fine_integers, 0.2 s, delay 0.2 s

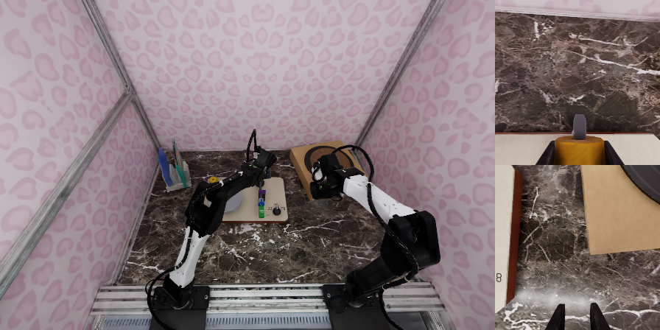R 357 -229 134, 34 7 -94, 11 -99 -3, 20. L 513 4 102, 68 -9 -73, -1 -99 11, 36. Camera -115 61 888, 65 0 -76, -1 -100 -1
35686,-22882,13409,-30350,-1611,-5463,2010,51250,370,10220,28279,407,11095,3593

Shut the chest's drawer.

30867,-19513,12797,-31344,-244,-1058,2780,49893,-119,9661,28595,209,10675,3292
